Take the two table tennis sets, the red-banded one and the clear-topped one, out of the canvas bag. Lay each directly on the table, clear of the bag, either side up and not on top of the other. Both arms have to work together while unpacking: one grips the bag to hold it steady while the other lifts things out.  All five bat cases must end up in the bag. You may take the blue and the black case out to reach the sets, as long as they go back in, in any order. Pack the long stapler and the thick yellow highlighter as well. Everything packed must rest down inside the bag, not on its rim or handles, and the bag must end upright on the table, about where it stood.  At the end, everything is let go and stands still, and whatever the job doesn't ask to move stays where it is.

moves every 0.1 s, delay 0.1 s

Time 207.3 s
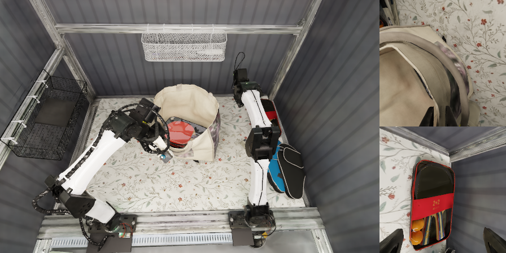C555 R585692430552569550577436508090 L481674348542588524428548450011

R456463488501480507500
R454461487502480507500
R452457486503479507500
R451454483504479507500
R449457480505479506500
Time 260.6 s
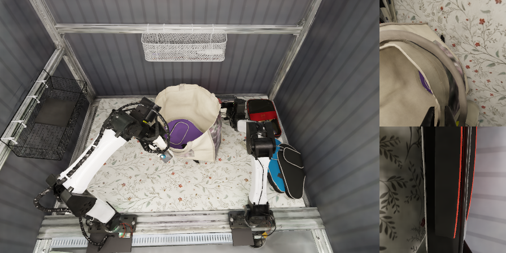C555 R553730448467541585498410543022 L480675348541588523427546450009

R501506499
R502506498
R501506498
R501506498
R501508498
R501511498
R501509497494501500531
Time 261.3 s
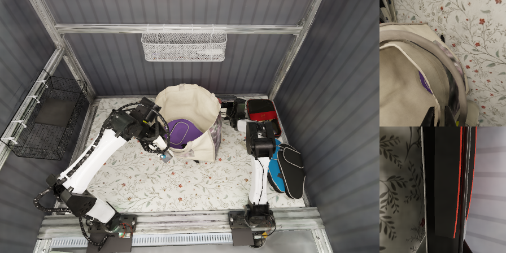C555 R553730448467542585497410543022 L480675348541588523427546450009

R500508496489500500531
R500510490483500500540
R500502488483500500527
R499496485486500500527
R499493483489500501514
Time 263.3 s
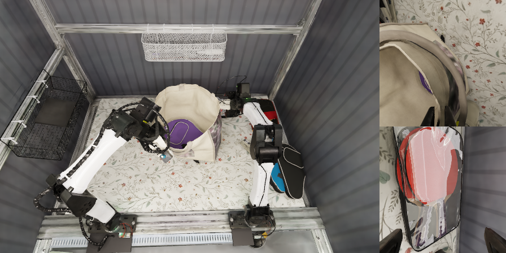C555 R554715436471573561496435576092 L480675348541588523427547450009

R498486496
R498485497
R498487498
R498492498
R498500498
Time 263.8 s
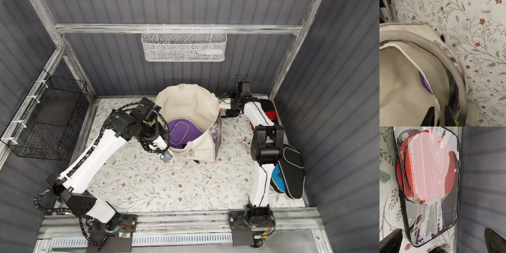C555 R554712435470572563496434575092 L480675348541588523427547450009

R498505499
R499505499
R499502501
R499502501
R499502501
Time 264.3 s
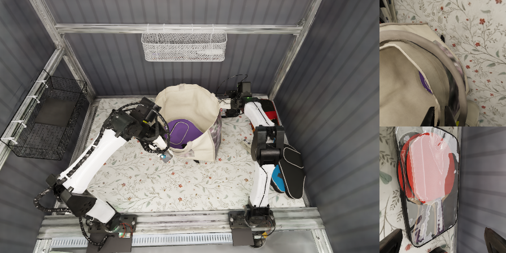C555 R554712434469572562496434575092 L480675348541588523427547450009

R500502501
R501502501
R500502501
hold
R509502489496506504500
R518501476491511507500
R516499477492510507500
R521489474492512508500
R523486471492514510500
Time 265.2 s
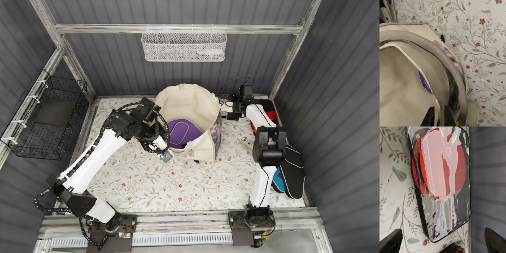C555 R557715429471575559505440580092 L480675348541588523427547450009

R517491473492511508500
R519494470490513509500
R520496467489514510500
R516498470489511509500
R520496468489513509500
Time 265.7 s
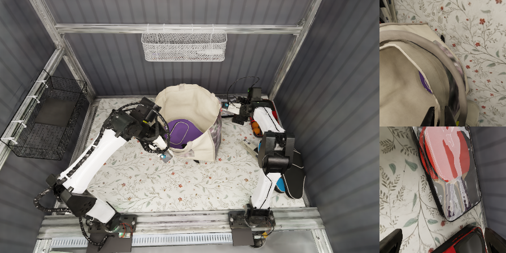C555 R565712419472578556525450583092 L480675348541588523427547450009

R521495466489514510500
R516497469490511509500
R518496467489513509500
R519496465489514510500
R515499467489511509500
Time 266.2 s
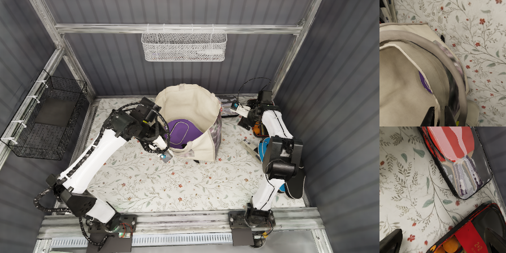C555 R574711410473581552543462582092 L480675348541588523427547450009

R518498465489513509500
R519497463488514510500
R514499466489511509500
R517498464489512509500
R517498462488513510500
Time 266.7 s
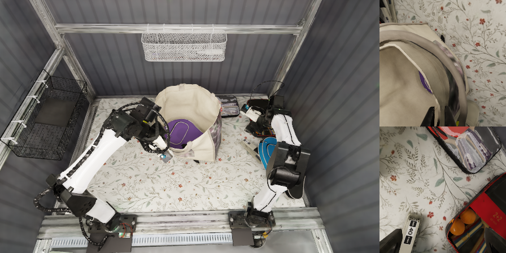C555 R583710399474584547560476576092 L480675348541588523427547450009

R513499466489511509500
R515498464489513510500
R515498461488514511500
R512499465489511509500
R514498463489513509500
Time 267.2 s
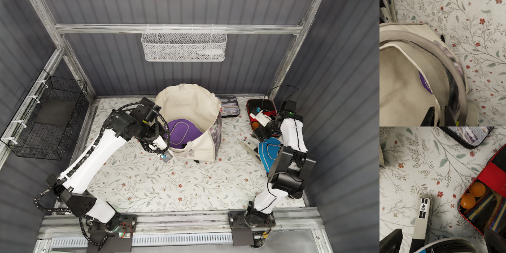C555 R592710388473586543575490566092 L480675348541588523427547450009

R514499460488513510500
R510499465489511509500
R513498463489513510500
R512498460488514511500
R508498466490511510500
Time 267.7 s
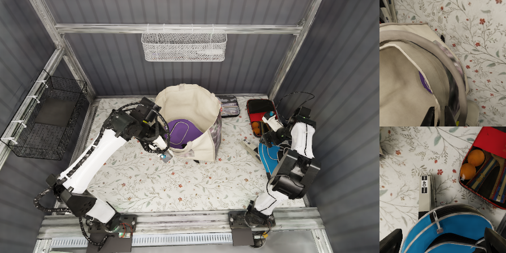C555 R601710378474588539586503552092 L480675348541588523427547450009

R511498463489512510500
R511498461488513511500
R507497467490511509500
R510496465489513510500
R511494463488514510500
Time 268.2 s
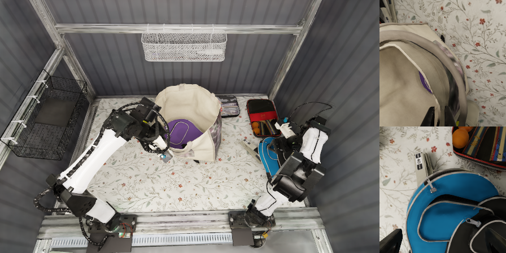C555 R609710366472590534593516533092 L480675348541588523427547450009

R507494470490511508500
R511494468490513508500
R512495467488513509500
R509495472490510508500
R510501471489511508500
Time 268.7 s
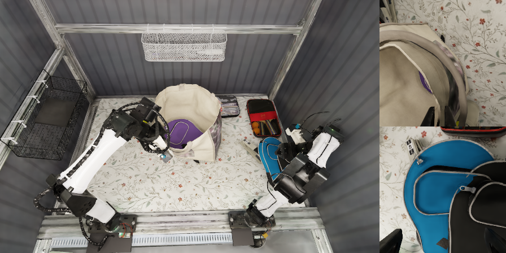C555 R616709356471590532596526514092 L480675348541588523427547450009

R505507472488509508500
R503509475489508508500
R502514479491506506500
R503518483492505505500
R503520485493505504500
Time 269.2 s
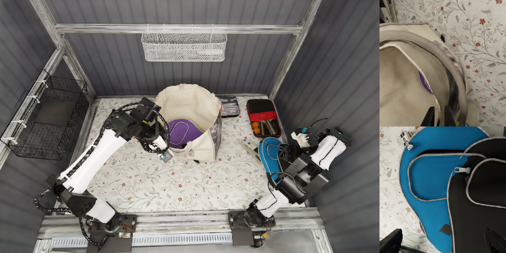C555 R617709350469591528595531504092 L480675348541588523427547450009

R504519488495504503500
R504517490496503502500
R504516492496502502500
R503514493497502502500
R503514493497502502500
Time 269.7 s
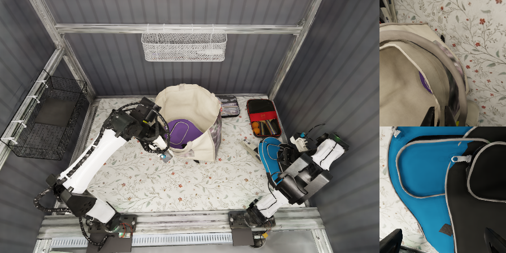C555 R617714348468591527594533500093 L480675348541588523427547450009

R502512493497502502500
R502509494497501502500
R502506495497501502500
R502505495497500502500
R502505494497500502500
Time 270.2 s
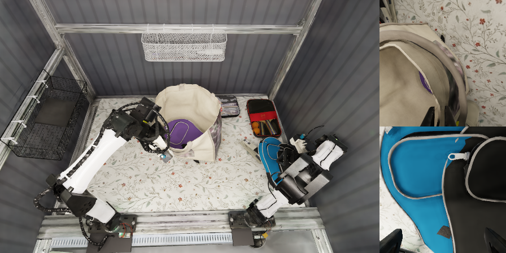C555 R617716348468591527594533499093 L480675348541588523427547450009

R502505495497500502500
R501505495497501502500
R502505495497501502500
R502504496
R503504498
R504503499
R505502500
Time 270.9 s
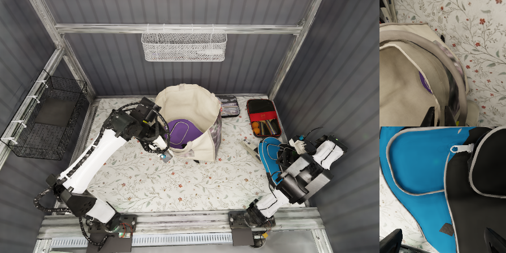C555 R616717346466591524593536498093 L480675348541588523427547450009

R505501501
R504501502
R504501501
R504501501
R504501502
R504501502
R504501501
R504501501
R500508500503495501500
R496515499506490503500
R493521498507487505500
R500500500500500500500
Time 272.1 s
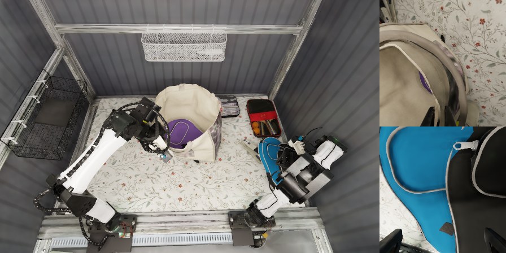C555 R615718346465591522593536500093 L480675348541588523427547450009

R500500500500500500500
R502495502
R502495502
R499497500506497497500
R498500500513494493500
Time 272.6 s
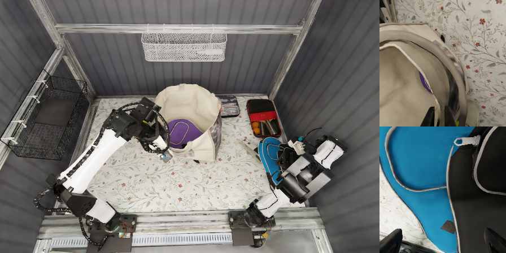C555 R615718345464591521593537500093 L480675348541588523427547450009

R496502499518493490500
R492499498521492489500
R500500500500500500500
R500500500500500500500
R502497502
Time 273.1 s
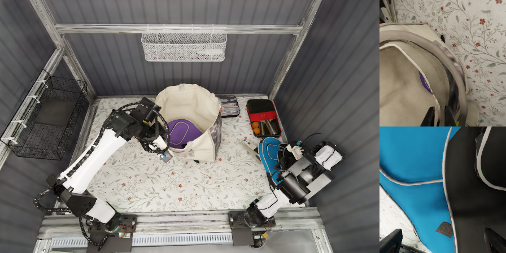C555 R615723342463590522593537502093 L480675348541588523427547450009

R505494504
R501494508502498498500
R497493512502496497500
R493492516503495497500
R490492520503493496500
R488491520504492494500
R500500500500500500500
R500500500
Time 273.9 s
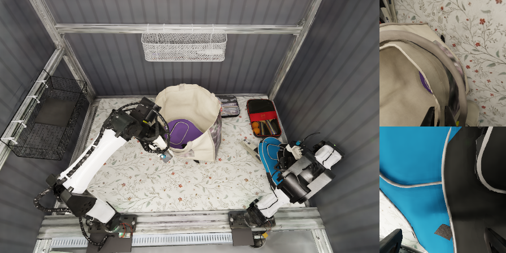C555 R615724343464591521593537503093 L480675348541588523427547450009

R497498498
R502498496
R502497496
R502497497
R503497498
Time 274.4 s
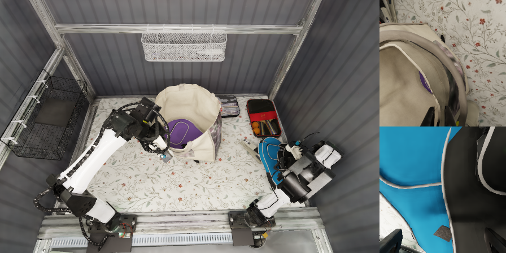C555 R615724343463591520593537503093 L480675348541588523427547450009

R503497498
R501494498
R500491498
R499487498
R498484498
R497480498
R498476498
R499473499
R500470500502500498500
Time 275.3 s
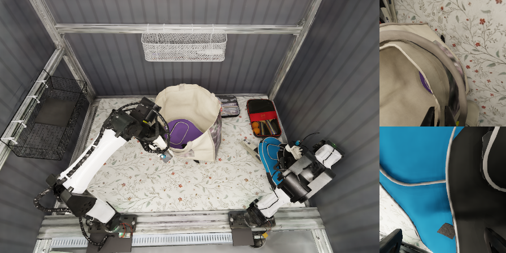C555 R614723342461590519592540502093 L480675348541588523427547450009

R501467502503500496500
R503465504504500495500
R505464505505500493500
R507464507506500492500
R509463509507500490500
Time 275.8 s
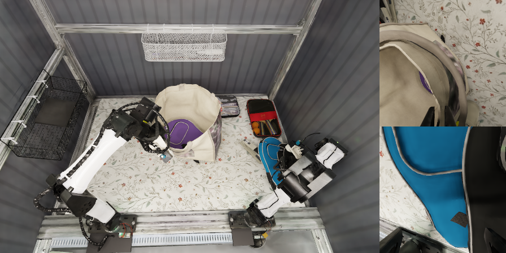C555 R611718340455588515589546500093 L480675348541588523427547450009

R511462511508500489500
R500500500500500500500
R500500500
R502503501
R501502501
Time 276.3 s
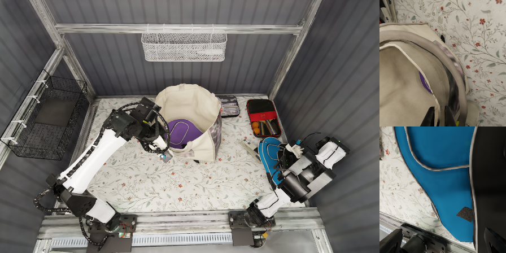C555 R610716339453587513588547499093 L480675348541588523427547450009

R500502501
R499502501
R498502501
R498506501
R497506500
R496504500
R495502499
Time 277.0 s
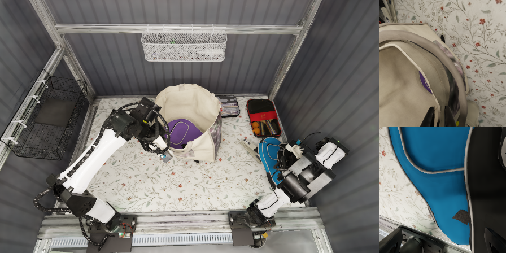C555 R611718340455588515589545500093 L480675348541588523427547450009

R494501498
R494501498
R491501498
R489501498
R487499498
R484496498
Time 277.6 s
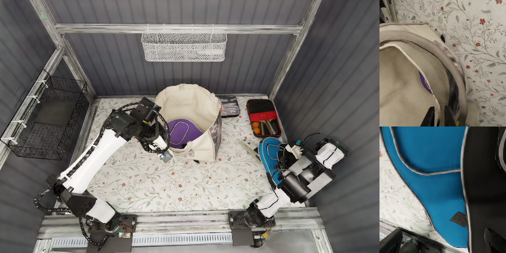C555 R611719340456589515590544500093 L480675348541588523427547450009

R481494498
R479492498
R478489498499498503500
R478487498499498503500
R477486498499497503500
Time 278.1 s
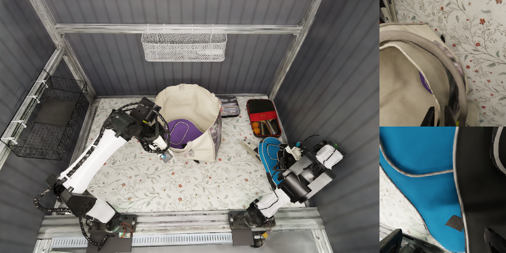C555 R612722340457589517590543498093 L480675348541588523427547450009

R477485497499497503500
R477485497499497503500
R476484497499497504500
R478485496499497504500
R481487496499498504500
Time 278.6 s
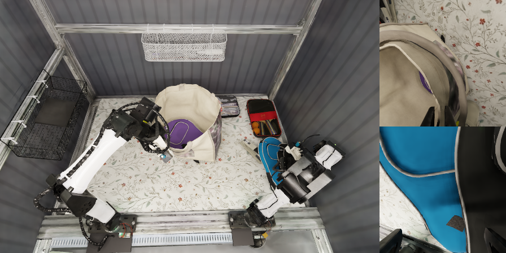C555 R611721340458589517590543498093 L480675348541588523427547450009

R485491496498499504500
R490496496498499504500
R494498498498500503500
R498500499
hold
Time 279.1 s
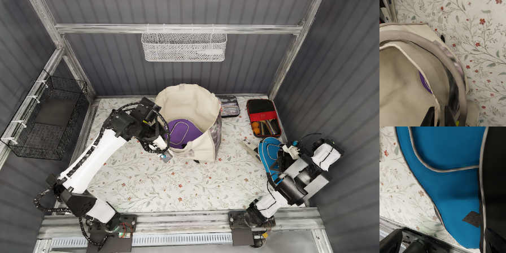C555 R607718339455588515589546499093 L480675348541588523427547450009

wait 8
R502501503502497497500
R503501505503495494500
R504502506504493491500
R506502507505492489500
R507501505506492487500
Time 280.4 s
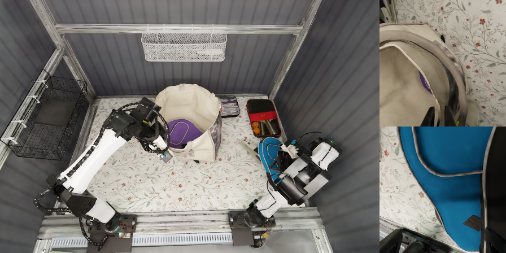C555 R606719340456588515589545502093 L480675348541588523427547450009

R508501505506491486500
R509502504506492486500
R510504505506493486500
R511508504506496487500
R512509504506498487500
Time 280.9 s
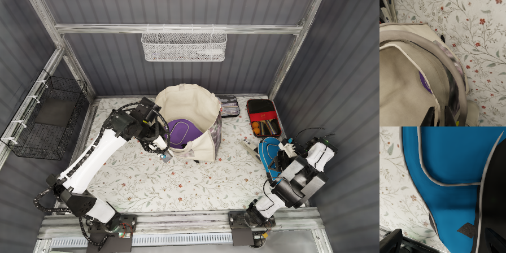C555 R607720342463591518593535511093 L480675348541588523427547450009

R513510505507499487500
R514510506507500486500
R514510506507501487500
R513509506506501489500
R512508506506501491500
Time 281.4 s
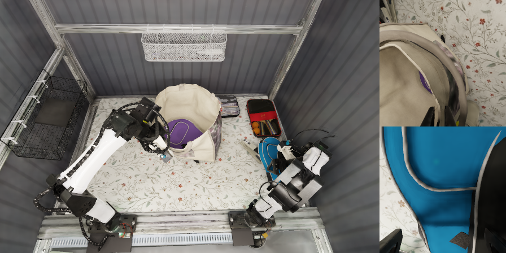C555 R608724343471593523596527513093 L480675348541588523427547450009

R511508506505501493500
R508507505505501495500
R507507504504501496500
R504508504504501497500
R502508504503500498500
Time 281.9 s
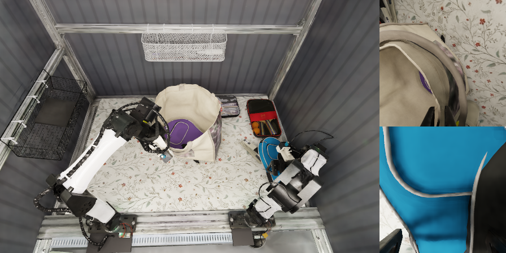C555 R608728344474593526596523513093 L480675348541588523427547450009

R501508503503500498500
R499509503503501498500
R497510503502501498500
R495510502
R495509502
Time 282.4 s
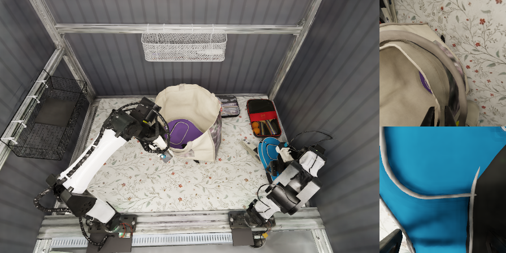C555 R608729344476593529597521513093 L480675348541588523427547450009

R496509501
R496508500
R496507499
R497507499
R496507499
R496507499
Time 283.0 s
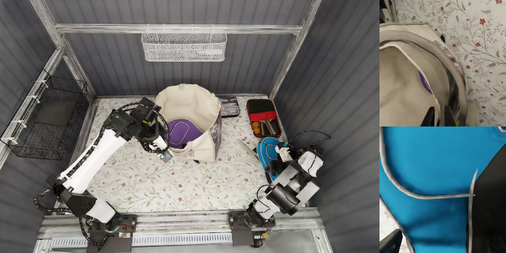C555 R608729345477593529597520513093 L480675348541588523427547450009

R497506499
R497506498
R497506498
R497506498
R497505498
R497505498
R497505498
R497505498
R497505498
R497505498
R497507499500500498500
R496508499501501496500
R497508499501501495500
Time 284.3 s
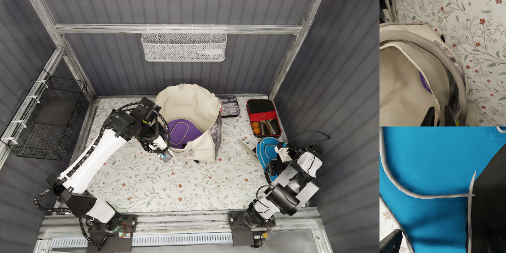C555 R608730345478593531597519513093 L480675348541588523427547450009

R498507499501502494500
R499507499501502494500
R500507499501502493500
R500506499500503493500
R501506499500503493500
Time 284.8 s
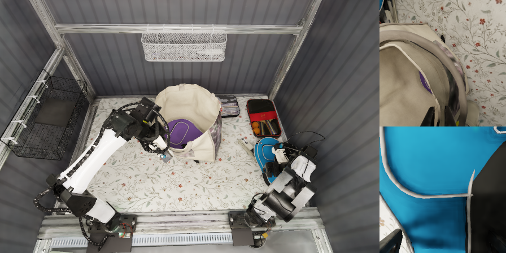C555 R606732346485593534599511513093 L480675348541588523427547450009

R501505498500503493500
R501504498500503493500
R500503497500503493495
R500502497499503493495
R499501497499503494492
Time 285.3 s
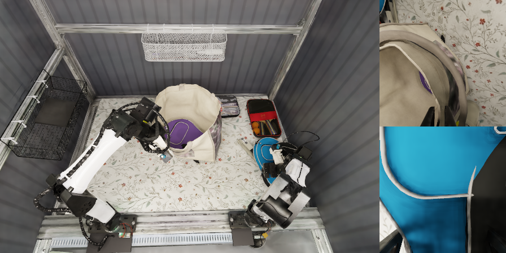C555 R605733346493593537599502512090 L480675348541588523427547450009

R499501496498503495495
R499500496499503495493
R498500496499503494495
R499500496499503494493
R499500496499503493495
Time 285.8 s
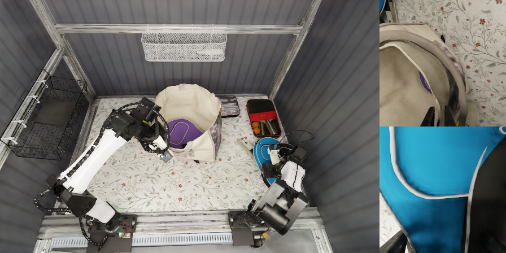C555 R604733346500593538599496511080 L480675348541588523427547450009

R500499496499503493493
R500499496499503492495
R500498496499503492493
R501498496499504492495
R501498497500504492493
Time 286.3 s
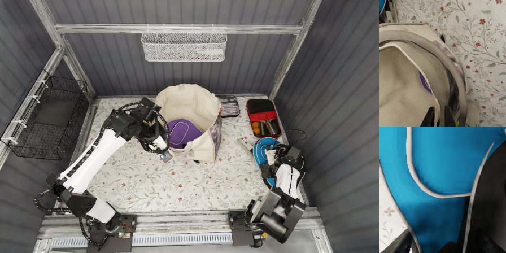C555 R602733346507592538599488510070 L480675348541588523427547450009

R501497497500504492495
R503497497500504494500
R504498497500504496500
R505498498500503497500
R505498498500503497500
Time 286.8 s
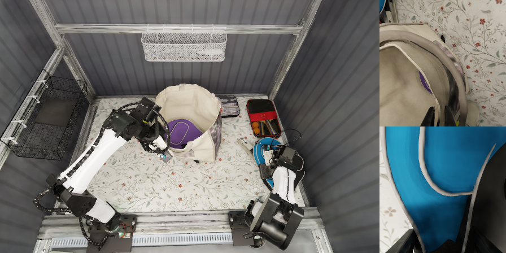C555 R601733345512592537598483509064 L480675348541588523427547450009

R505498498500502497500
R505497498500502497500
R505497498500502497500
R504498499
R503498500
